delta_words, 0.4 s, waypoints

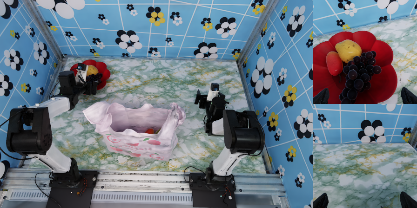R 278 796 554, 5 24 97, 100 0 -5, 92. L -344 774 605, 11 52 85, 98 10 -19, 92. Camera 900, 1 86 52, 100 -1 0

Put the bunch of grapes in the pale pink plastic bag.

L left 8 down 6 away 11 tipnear 20 cw 11 tipleft 8
